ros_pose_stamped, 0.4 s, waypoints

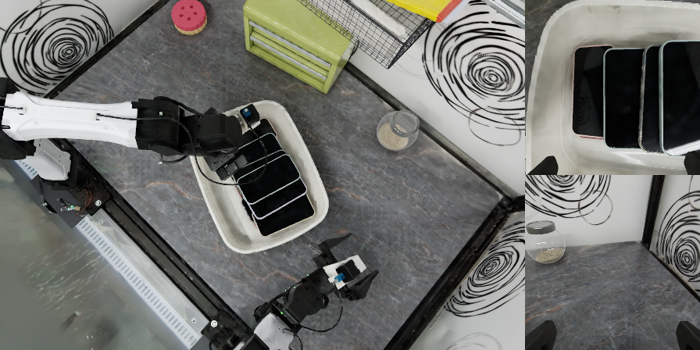R 343 -350 118, 96 -25 -12, -25 -97 2, 94. L 324 27 155, 43 -12 -89, -27 -96 -1, 93. Camera 187 -200 902, 18 17 -97, 68 -73 0
right_pose: {position: {x: 0.3429, y: -0.3498, z: 0.1180}, orientation: {x: 0.743, y: -0.089, z: 0.658, w: 0.089}}
right_gripper: {position: 0.0940}
left_pose: {position: {x: 0.3242, y: 0.0273, z: 0.1553}, orientation: {x: 0.963, y: -0.135, z: 0.230, w: 0.029}}
left_gripper: {position: 0.0934}

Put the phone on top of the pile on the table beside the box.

left_pose: {position: {x: 0.2985, y: -0.0562, z: 0.1366}, orientation: {x: 0.974, y: -0.152, z: 0.164, w: 0.022}}
